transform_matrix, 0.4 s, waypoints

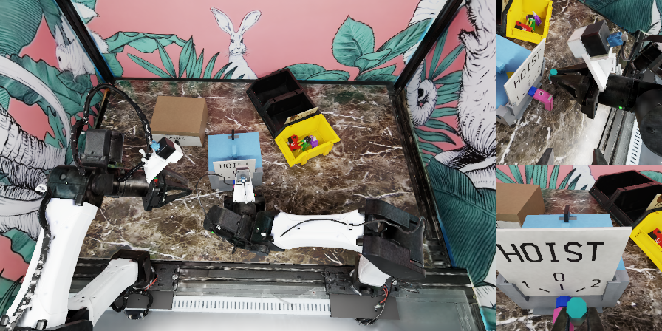R 229 29 148, 91 8 -40, 8 -100 -1, 12. L 167 160 268, 19 -81 -55, -86 -41 30, 29. Camera -97 6 875, 47 1 -88, 2 -100 0
right matrix: 0.397 0.079 0.914 0.229 0.019 -0.997 0.078 0.029 0.917 -0.014 -0.398 0.148; gripper: 0.012
left matrix: 0.474 -0.860 0.192 0.167 -0.419 -0.411 -0.810 0.160 0.775 0.303 -0.555 0.268; gripper: 0.029

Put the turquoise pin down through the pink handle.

right matrix: 0.416 0.097 0.904 0.236 0.038 -0.995 0.090 0.043 0.908 -0.003 -0.418 0.133; gripper: 0.000
left matrix: 0.473 -0.860 0.192 0.167 -0.419 -0.411 -0.809 0.160 0.775 0.302 -0.555 0.268; gripper: 0.030
